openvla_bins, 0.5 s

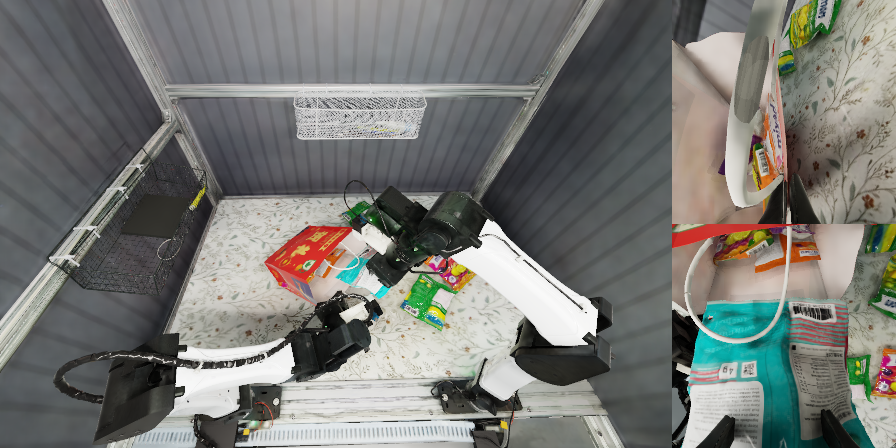R 104 101 562, -21 43 88, 71 -55 44, 48. L 10 195 671, 15 -47 87, 42 83 37, 2. Camera 797, 0 -63 -78

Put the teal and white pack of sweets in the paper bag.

128 128 128 129 128 128 120 129 127 127 128 129 129 0
